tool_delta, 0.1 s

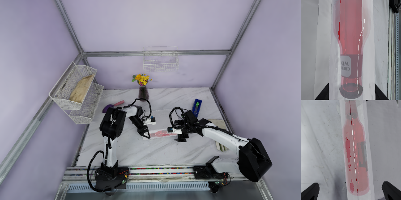R 162 798 378, -49 85 20, -7 -27 96, 92. L -25 853 384, 58 67 -47, 12 -64 -76, 52. Camera 888, -1 76 65, 100 1 0

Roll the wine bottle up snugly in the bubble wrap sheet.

R502493490478504497501 L496506496489493507489
